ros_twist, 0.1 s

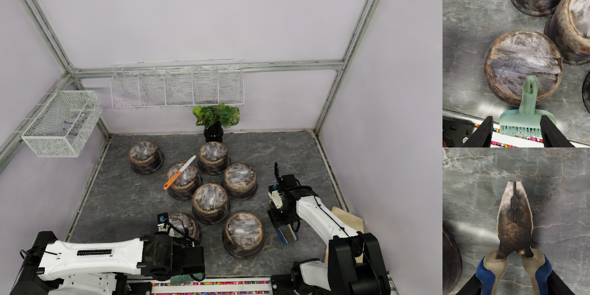R 218 -273 40, 17 6 -98, 27 -96 -1, 62. L 105 116 143, 51 9 -85, 19 -98 1, 52. Camera -135 -46 893, 66 -1 -76, -5 -100 -2

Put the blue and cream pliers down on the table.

right_twist: {linear: {x: -0.003, y: -0.003, z: -0.016}, angular: {x: 0.00, y: 0.00, z: 0.00}}
right_gripper: {position: 0.021}
left_twist: {linear: {x: -0.001, y: -0.030, z: -0.010}, angular: {x: 0.02, y: -0.10, z: -0.01}}
left_gripper: {position: 0.052}
